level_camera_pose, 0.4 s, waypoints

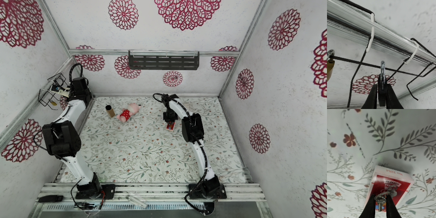R 55 840 577, 1 100 -1, 100 -1 1, 15. L -597 567 600, -94 18 29, 17 -50 85, 12. Camera 878, 1 76 65, 100 -1 0
R514710394501600499600499501015 L351642400406518529517450585012

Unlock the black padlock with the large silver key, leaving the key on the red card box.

R514710394501600499600499501027 L350642400406518529517450585000
